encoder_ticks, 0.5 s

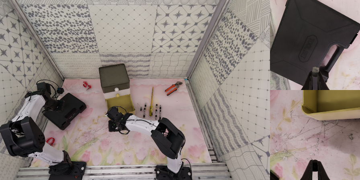R joints 57 107 71 -26 -3 44, 234 71 68, 19 42 -89, 26 -89 -37, 11. L joints 22 92 72 -54 3 26, 326 425 128, 27 3 -96, -6 -100 -5, 10. Camera -91 -79 908, 61 2 -79, 4 -100 1
2695,3269,2858,1749,2010,2547,11,2301,3099,2870,1435,2086,2341,10

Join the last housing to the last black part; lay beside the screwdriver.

2516,3172,2598,2374,1669,2360,0,2182,2883,2468,2079,2460,2215,0
